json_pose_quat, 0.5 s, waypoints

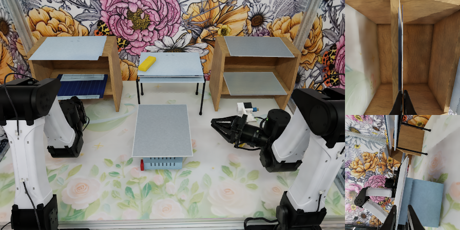R 307 -151 140, 49 87 -3, 16 -13 -98, 14. L 470 344 114, 97 24 -1, 1 1 100, 3. Camera -246 11 664, 75 -3 -66, -3 -100 2
{"right": {"position": [0.307, -0.151, 0.140], "rotation": [0.652, -0.710, 0.112, -0.243], "gripper": 0.014}, "left": {"position": [0.470, 0.344, 0.114], "rotation": [0.434, 0.438, 0.561, 0.552], "gripper": 0.003}}

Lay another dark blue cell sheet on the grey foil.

{"right": {"position": [0.318, -0.220, 0.115], "rotation": [0.511, -0.744, 0.141, -0.407], "gripper": 0.028}, "left": {"position": [0.449, 0.348, 0.128], "rotation": [0.438, 0.445, 0.558, 0.547], "gripper": 0.000}}
